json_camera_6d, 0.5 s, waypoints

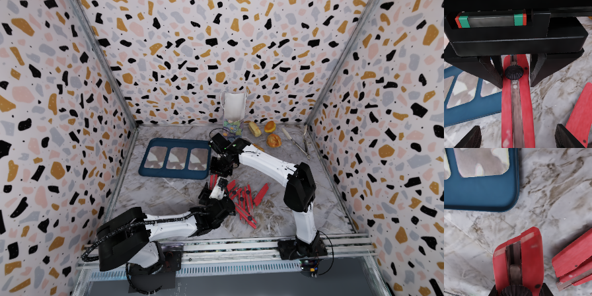R -32 120 855, -38 51 77, 92 32 24, 32. L -40 171 816, -4 -53 85, 91 34 25, 64. Camera 882, 3 -62 -79
{"right": {"position": [-0.032, 0.120, 0.855], "rotation": [0.122, -0.803, 0.584, 0.917, 0.316, 0.242], "gripper": 0.032}, "left": {"position": [-0.040, 0.171, 0.816], "rotation": [0.419, -0.779, -0.466, 0.907, 0.339, 0.250], "gripper": 0.064}}

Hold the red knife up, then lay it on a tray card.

{"right": {"position": [-0.032, 0.119, 0.854], "rotation": [0.121, -0.806, 0.579, 0.916, 0.316, 0.248], "gripper": 0.000}, "left": {"position": [-0.041, 0.172, 0.817], "rotation": [0.419, -0.782, -0.461, 0.907, 0.336, 0.255], "gripper": 0.024}}
